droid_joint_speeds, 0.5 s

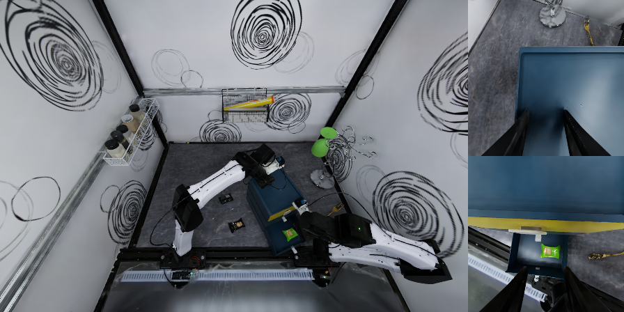R joints 71 37 48 -79 20 42, 96 -206 183, 44 21 -87, 42 -91 -1, 55. L joints -52 110 110 -59 7 13, 284 -86 236, 23 -49 -84, -92 -40 -1, 52. Camera -129 73 893, 65 -1 -76, -1 -100 0

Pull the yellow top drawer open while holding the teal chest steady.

[0.15, 0.18, 0.05, 0.09, 0.09, 0.16, 0.41, 0.00, -0.02, -0.05, 0.04, 0.00, 0.00, 0.43]
